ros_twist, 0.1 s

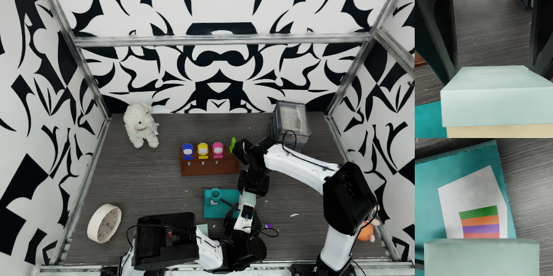R 255 -91 92, -8 4 -100, -27 -96 -2, 50. L 194 -66 77, 93 -26 -26, -28 -96 -4, 70. Camera -124 68 889, 63 -1 -78, -1 -100 0

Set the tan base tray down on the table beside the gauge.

right_twist: {linear: {x: 0.000, y: 0.000, z: 0.000}, angular: {x: 0.00, y: 0.00, z: 0.00}}
right_gripper: {position: 0.048}
left_twist: {linear: {x: 0.029, y: -0.015, z: -0.010}, angular: {x: 0.01, y: 0.00, z: 0.07}}
left_gripper: {position: 0.070}
